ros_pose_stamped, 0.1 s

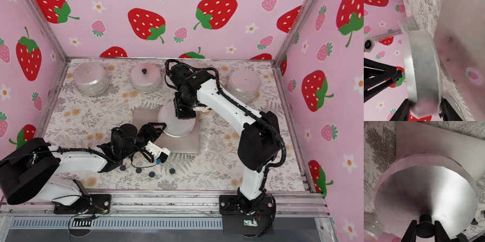R 313 -52 157, 15 22 -96, -97 -15 -19, 23. L 266 21 122, 66 -67 -33, -3 42 -91, 41. Camera -144 -49 891, 50 -1 -87, 0 -100 2
right_pose: {position: {x: 0.3125, y: -0.0518, z: 0.1568}, orientation: {x: -0.758, y: 0.638, z: 0.014, w: 0.134}}
right_gripper: {position: 0.0233}
left_pose: {position: {x: 0.2659, y: 0.0205, z: 0.1219}, orientation: {x: -0.204, y: 0.790, z: -0.500, w: 0.289}}
left_gripper: {position: 0.0410}

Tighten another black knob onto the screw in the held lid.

right_pose: {position: {x: 0.3143, y: -0.0517, z: 0.1587}, orientation: {x: -0.756, y: 0.641, z: 0.012, w: 0.134}}
right_gripper: {position: 0.0164}
left_pose: {position: {x: 0.2661, y: 0.0207, z: 0.1220}, orientation: {x: -0.203, y: 0.790, z: -0.501, w: 0.288}}
left_gripper: {position: 0.0295}
